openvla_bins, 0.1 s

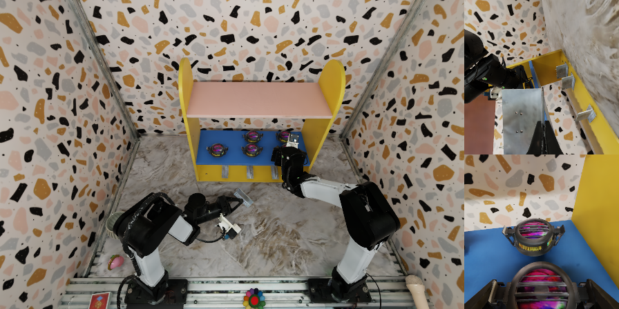R 238 -21 933, 17 -54 82, 98 16 -10, 86. L 30 180 833, 90 -23 36, -22 47 85, 2. Camera 880, 1 -64 -77

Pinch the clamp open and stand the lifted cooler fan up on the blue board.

128 128 128 128 128 128 213 128 128 128 128 128 128 0
